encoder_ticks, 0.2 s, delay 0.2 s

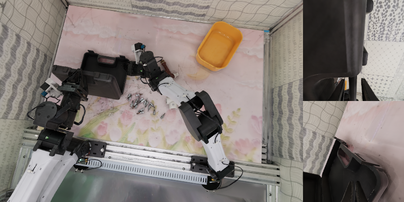R joints 42 140 95 19 -28 45, 417 179 44, 26 88 -40, 38 -47 -79, 3. L joints -7 34 19 7 -6 -90, 292 290 217, 99 -2 -15, 15 0 99, 28. Camera 140 3 738, 17 2 -99, 14 -99 0
2530,3645,3128,2262,1725,2566,3,1970,2431,2259,2126,1980,1025,28

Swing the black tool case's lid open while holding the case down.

2530,3648,3123,2252,1720,2562,3,1973,2443,2310,1999,1990,1015,29
